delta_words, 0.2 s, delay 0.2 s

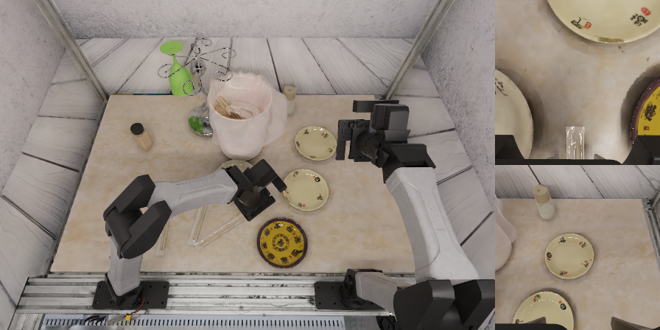R 283 639 418, -2 69 73, 100 0 2, 74. L 0 844 320, 26 95 17, 56 0 -83, 40. Camera 866, 0 86 51, 100 0 0

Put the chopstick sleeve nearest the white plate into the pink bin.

R right 0 L right 6 down 12 away 3 tipaway 0 open 1
